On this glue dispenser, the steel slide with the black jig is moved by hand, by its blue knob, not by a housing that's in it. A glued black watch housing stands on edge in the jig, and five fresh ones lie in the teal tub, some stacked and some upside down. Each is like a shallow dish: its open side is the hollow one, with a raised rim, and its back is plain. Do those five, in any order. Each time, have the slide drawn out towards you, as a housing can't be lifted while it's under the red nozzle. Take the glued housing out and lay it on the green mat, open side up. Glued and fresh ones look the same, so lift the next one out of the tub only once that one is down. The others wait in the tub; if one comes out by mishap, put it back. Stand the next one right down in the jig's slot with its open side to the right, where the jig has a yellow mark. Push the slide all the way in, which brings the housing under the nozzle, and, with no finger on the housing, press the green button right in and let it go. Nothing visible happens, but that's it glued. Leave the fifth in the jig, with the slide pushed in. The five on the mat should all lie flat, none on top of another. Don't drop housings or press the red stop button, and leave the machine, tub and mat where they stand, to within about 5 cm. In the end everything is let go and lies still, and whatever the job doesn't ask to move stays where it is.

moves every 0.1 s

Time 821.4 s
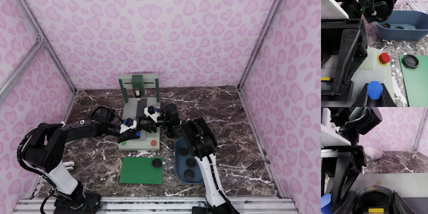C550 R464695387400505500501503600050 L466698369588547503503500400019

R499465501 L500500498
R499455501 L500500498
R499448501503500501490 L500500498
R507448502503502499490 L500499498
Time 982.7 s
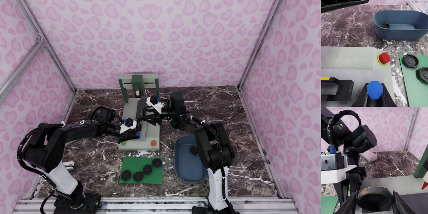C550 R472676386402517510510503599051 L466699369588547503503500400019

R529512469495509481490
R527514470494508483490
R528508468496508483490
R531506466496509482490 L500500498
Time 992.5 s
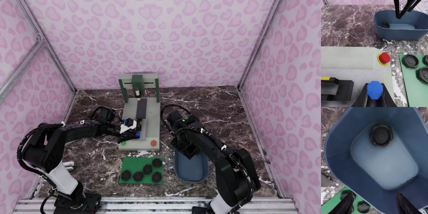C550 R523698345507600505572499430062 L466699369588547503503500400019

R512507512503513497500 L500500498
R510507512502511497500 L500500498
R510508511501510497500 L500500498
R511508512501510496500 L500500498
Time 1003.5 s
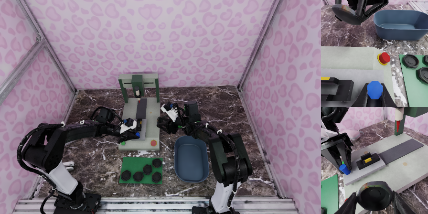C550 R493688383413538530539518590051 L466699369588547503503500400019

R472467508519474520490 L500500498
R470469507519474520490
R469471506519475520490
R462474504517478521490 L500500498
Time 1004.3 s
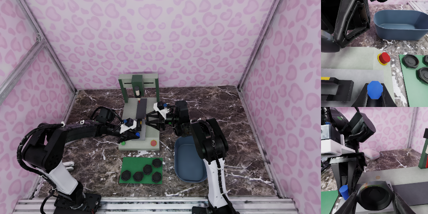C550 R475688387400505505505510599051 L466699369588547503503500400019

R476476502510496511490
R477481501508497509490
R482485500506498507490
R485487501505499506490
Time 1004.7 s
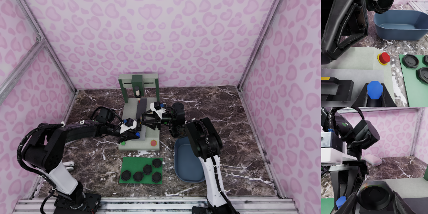C550 R470686387400498501501506600051 L466699369588547503503500400019

R487489503505500505490
R487492504504500504490
R486493503504500503490 L500500498
R486494503504500503490 L500500498
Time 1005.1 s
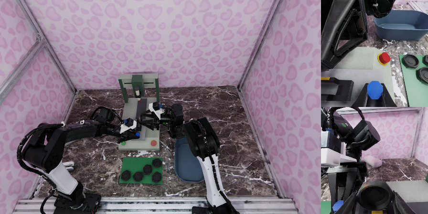C550 R468686387400496501501506600051 L466699369588547503503500400019

R487494503504500502490 L500500498
R490493503504500502490 L500500498
R492492503504500502490 L500500498
R494492503503501502490
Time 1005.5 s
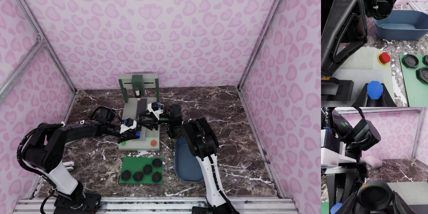C550 R466687387400496501501505600051 L466699369588547503503500400019

R494492503503501502490
R494492503503500502490
R494493502503500502490
R496495501
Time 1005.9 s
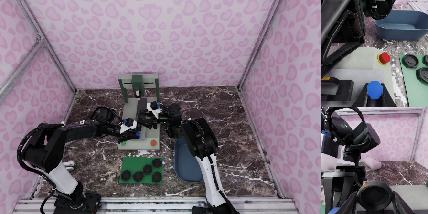C550 R465685388400494501501503600051 L466699369588547503503500400019

R498499500 L500500498
hold
hold
hold
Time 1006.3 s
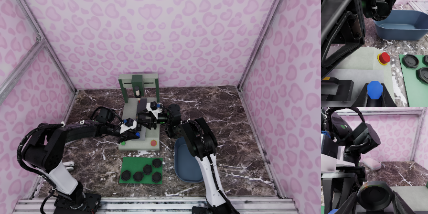C550 R465685388400494501501503600051 L466699369588547503503500400019

hold
hold
R500505500 L500500498
R500512500
R500517500
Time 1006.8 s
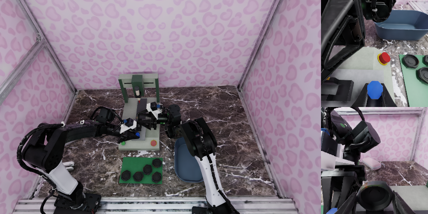C550 R465687388400494501501502600051 L466699369588547503503500400019

R500518500
R500511500
R500507500 L500500498
R500505500
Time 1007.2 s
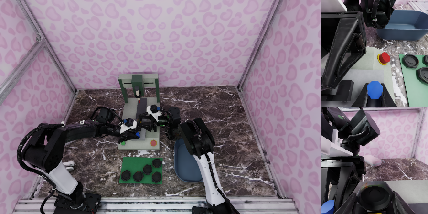C550 R465691388400494501501503600051 L466699369588547503503500400019

R500506500
R500509499
R500509499
R501512499
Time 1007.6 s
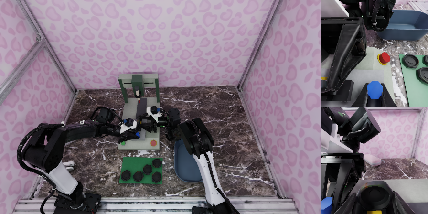C550 R464693388400494501501502600051 L466699369588547503503500400019

R501510500
R501509499 L500500498
R501510499 L500500498
R501511499
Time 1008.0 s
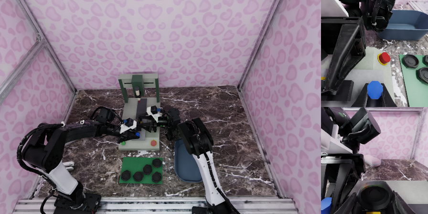C550 R464692388400493501501500600051 L466699369588547503503500400019

R501511499
R501511499
R501511498 L500500498
R501511498
R501511498 L500500498
R501508498498500496490
R501506498498500493490
R501508498497500493490
R501504497499500495490
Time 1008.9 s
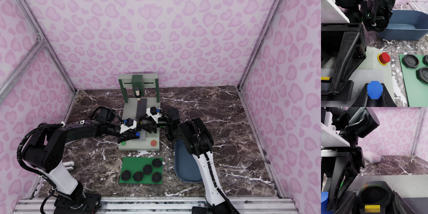C550 R464696388400497501501502600051 L466699369588547503503500400019

R501497497 L500500498
R501496497
R501496497498499498490
R501496497498499498490
R501496497498499498490
R501496497498499498490
R501496497498499498490 L500500498
R501496497498499498490
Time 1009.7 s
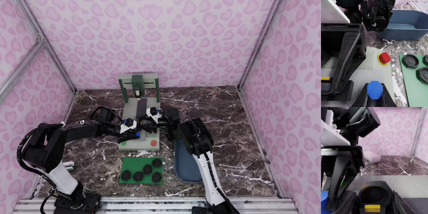C550 R464696388400497501501500600051 L466699369588547503503500400019

R501492498498499498518 L500500499
R501488497498499498518 L500500500
R505484497498499496514
R508480494498498494500
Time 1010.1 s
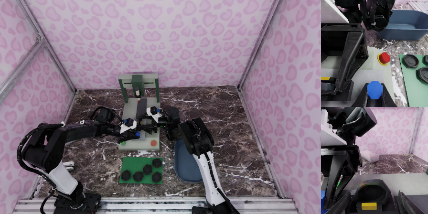C550 R465697389400499504503503600067 L466699369588547503503500400019

R519477494499498493500
R528473494501498493500
R539471495503497493500
R546468495505497494500
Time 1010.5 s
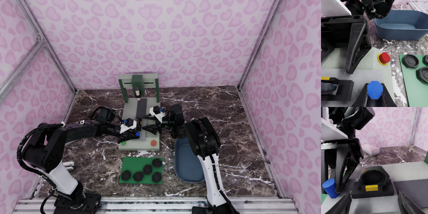C550 R473698389400508504505509600067 L466699369588547503503500400019

R533467494506496497500
R533468491506495497500 L500500513
R535471489506495497500 L500500526
R527470489506495498500 L501500525
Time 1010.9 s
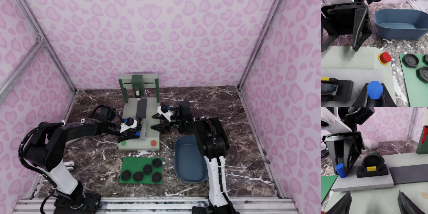C550 R484698389401514504505510599067 L466699371588548502502500400019

R518465492507495500500 L501500534
R507463493508495502500 L500500539
R501461493509495503500 L501500546
R500460494509495504500 L501500544
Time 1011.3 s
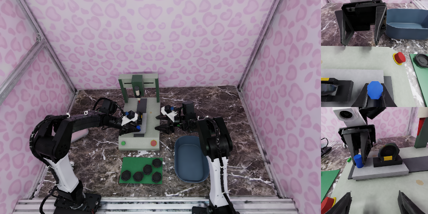C550 R488699388401517504505511599067 L466699381587548501502499400019

R500459495509496504500 L500500536
R500461497509496504500 L500500530
R500468499508498503500 L500500527
R500480500505499502500 L500500525
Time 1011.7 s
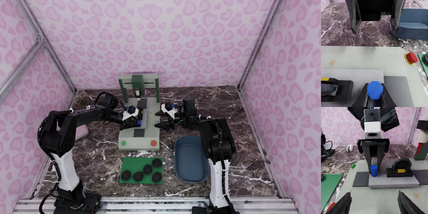C550 R487690388401513501502503600067 L466699388587549501502499400019

R501493499 L500500523
L500500521
R501503501 L500500520
R500503501 L500500521
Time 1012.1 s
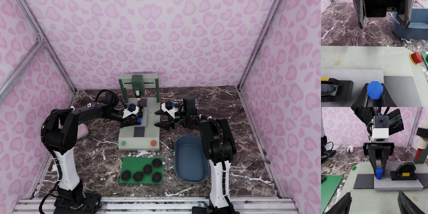C550 R487688387401512501501502600067 L466699391587549501501499400019

R500503501 L500500521
R500504501 L500500519
R500504500 L500500516
R500504500 L500500514
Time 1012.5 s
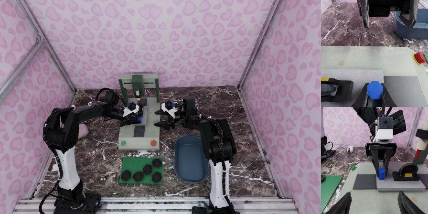C550 R487688388401512501501501600067 L466699393587549501501499400019

R500505500 L500500513
R501505500 L500500513
R501505500 L500500513
R500504500 L500500511
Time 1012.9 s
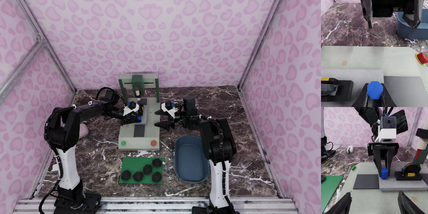C550 R487688387401512501501502600067 L466699395587549501502499400019

R500503500 L500500506
R500503500 L501500503
R500503501
R500503501
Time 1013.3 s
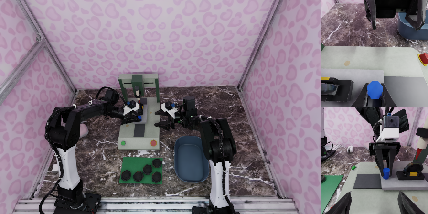C550 R487689387401512501501502600067 L466699396588548502502499400019

R500502500
R500502500
hold
hold
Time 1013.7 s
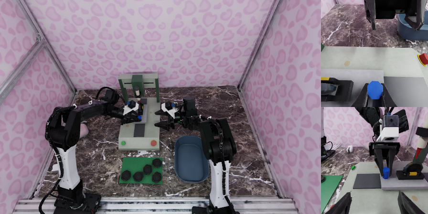C550 R487689387401513501502502600067 L466699396588547501502499400019

hold
hold
L500500500500500500517
L500500500500500500517
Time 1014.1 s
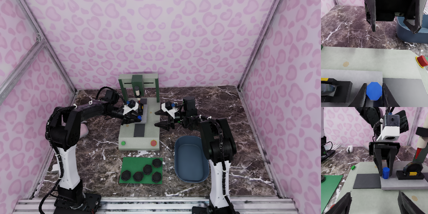C550 R487689387401513502502502600067 L467698395590544500502494400029

L490494502503501502511
L479489505506500504500
L473486500505495507500
L468486495503489509500
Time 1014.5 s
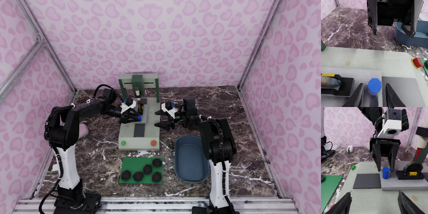C550 R487689387401513501502502600067 L463695395590543500504491401035

L471488487502483511500
L475491485501479513500
L478496489502475515500
L478500494501473516500
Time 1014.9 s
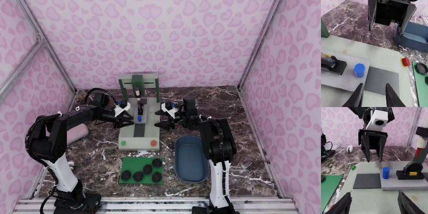C550 R487689387401513501502502600067 L457691387587548511521484404035

L478503497501471516500
L479503497501471516500
L480504496501470517500
L479504497501469517500
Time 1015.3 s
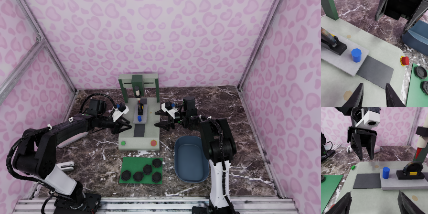C550 R487689387401513501502502600067 L455692380578558526544479413035

L478505497501469517500
L476507497501468517500
L476509496501468517500
L476509494501467517500
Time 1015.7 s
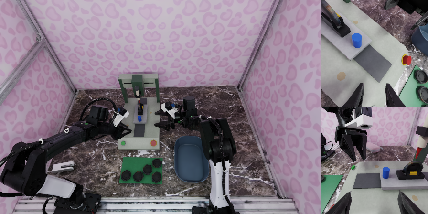C550 R487689387401513501502502600067 L454693374564567537565478427035

L475509494501467517500
L472509494501466517500
L470510493500466518500
L468510491499465518500
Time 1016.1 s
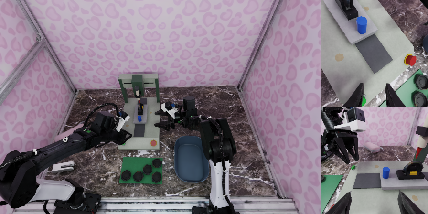C550 R487689387401513501502502600067 L454695368548575546582480447035

L467510490499465518500
L466509489499465519500
L465510492501467518500
L467509497503470517500
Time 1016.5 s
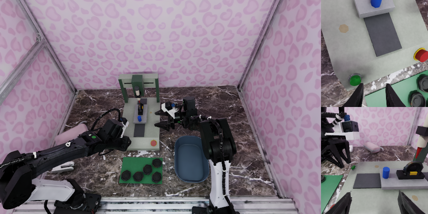C550 R487689387401513501502502600067 L452700361528584546594485471035

L469505503505474516500
L472505509506481514500
L476502513508488512500
L479499516510492510500
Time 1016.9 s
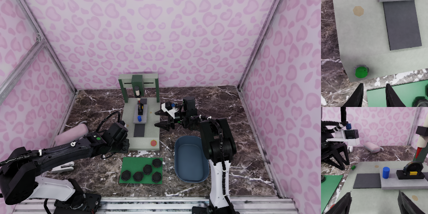C550 R487689387401513501502502600067 L449704359516587546598489486035

L481500516510495510500
L482502516510496510500
L483504515510497510500
L482503513510497510500
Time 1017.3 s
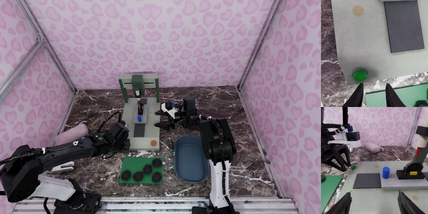C550 R487689387401513501502502600067 L450705360516587546599489487035

L481501512510497510500
L480498512510497510500
L480497512510498511500
L480497512510498511500
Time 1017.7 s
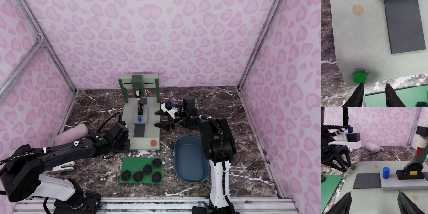C550 R487689387401513501502502600067 L450706360516587547599489488035

L480497511510498511500
L481497511509498510500
L484495510508498509500
L488493509507498506500
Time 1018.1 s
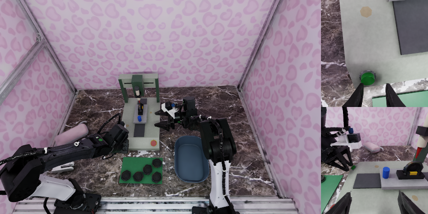C550 R487689387401513501502502600067 L446707361511586550599495487035

L492493507506498504500
L495495505504498503500
L497498503502498502500
hold
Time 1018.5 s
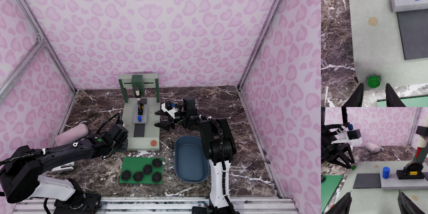C550 R487689387401513501502502600067 L445705363507584554599499489035

hold
hold
L501501499
L501501499
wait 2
L501501499499500499465
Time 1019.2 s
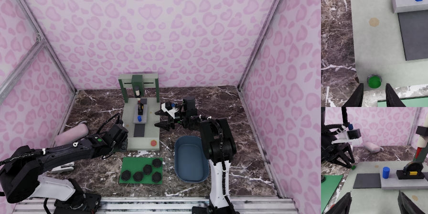C550 R487689387401513501502502600067 L444705363507583555599499489024

L501501499499500499465
L501501499499500499486
hold
hold
hold
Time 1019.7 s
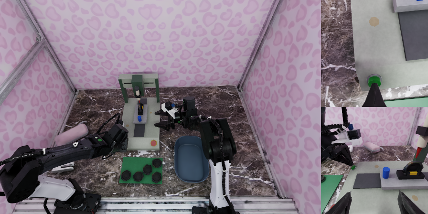C550 R487689387401513501502502600067 L445705363507584554599499489000

L501503499498500501500
L501505499
L501506499497500502500
L501505500498499502500
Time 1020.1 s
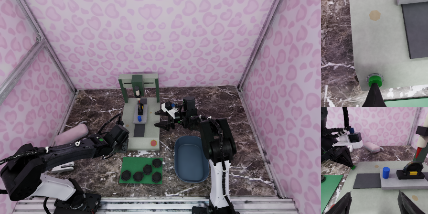C550 R487689387401513501502502600067 L444708362505585552599501490000

L501506501498499502500
L500506501498499503500
L499507500498500503500
L498508499498500503500
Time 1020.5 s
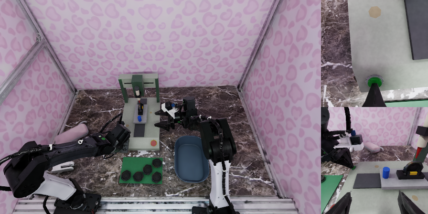C550 R487689387401513501502502600067 L444709363503586550600502490000

L497510498497500503500
L497513498497500504500
L497514497497500504500
L497514497497500504500
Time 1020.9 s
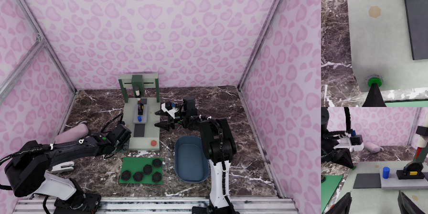C550 R487689387401513501502502600067 L444709363502587550599504490000

L497514497497501503500
L498514497496501502500
L498514496496501502500
L498514496496501502500
L498514497497501502500
L498514497497501502500
L498514497497501502500
L499504496498501500540
L500495496499501499540
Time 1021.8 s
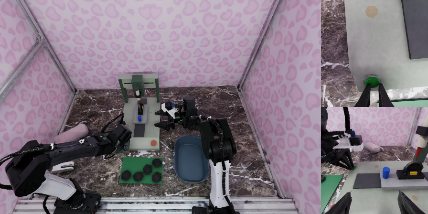C550 R487689387401513501502502600067 L446709362503587549599503489026

L498485496501500499540
L495476497503499499521
L497462497506499496514
L499455496507499495500
